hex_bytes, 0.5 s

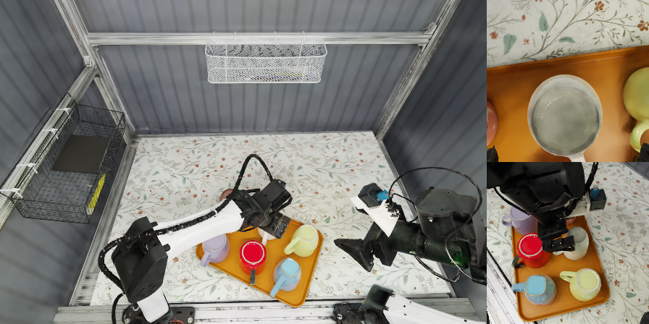R 228 519 243, -60 62 51, 64 -1 77, 97. L 73 751 378, 26 89 38, 83 -1 -55, 97. Camera 882, -1 78 63, 100 1 0

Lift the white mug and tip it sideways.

8008008008008008000157E47F59B2800800800000
